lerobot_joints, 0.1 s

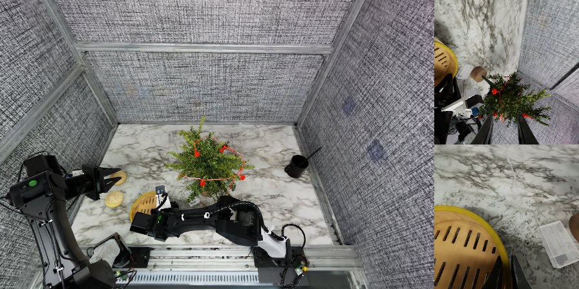R joints 82 125 92 -37 49 60, 189 146 72, 77 12 -63, 20 -98 5, 10. L joints 36 55 71 -84 53 -49, 199 281 295, 65 -53 -55, 63 -2 77, 28. Camera -138 -51 860, 64 -1 -77, -1 -100 1
{"right_j1.pos": 81.8, "right_j2.pos": 124.8, "right_j3.pos": 91.9, "right_j4.pos": -37.3, "right_j5.pos": 48.8, "right_j6.pos": 60.4, "right_grip.pos": 10, "left_j1.pos": 35.7, "left_j2.pos": 54.7, "left_j3.pos": 70.6, "left_j4.pos": -84.3, "left_j5.pos": 53.4, "left_j6.pos": -49.1, "left_grip.pos": 29}

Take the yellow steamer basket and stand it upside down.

{"right_j1.pos": 83.1, "right_j2.pos": 123.7, "right_j3.pos": 88.7, "right_j4.pos": -22.3, "right_j5.pos": 59.6, "right_j6.pos": 62.9, "right_grip.pos": 0, "left_j1.pos": 35.7, "left_j2.pos": 54.7, "left_j3.pos": 70.6, "left_j4.pos": -84.3, "left_j5.pos": 53.4, "left_j6.pos": -49.1, "left_grip.pos": 29}
